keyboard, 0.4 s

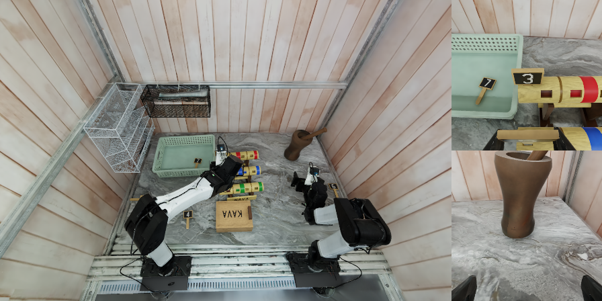R 398 795 492, 16 23 96, 99 -1 -16, 93. L -24 700 502, -10 51 86, 99 2 11, 43. Camera 904, 0 77 63, 100 0 0

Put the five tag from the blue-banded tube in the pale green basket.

L> a1 f1 x11
